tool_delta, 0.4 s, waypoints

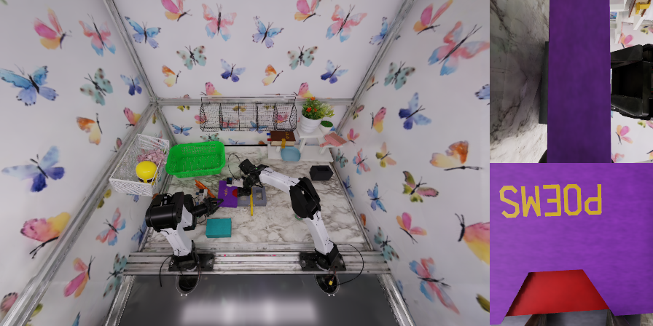R -31 829 470, -48 88 0, 3 2 100, 41. L -135 821 399, 85 21 49, 20 -98 7, 30. Camera 888, 0 77 64, 100 0 0

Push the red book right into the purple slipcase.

R501491495501504495499 L504507499497502506470
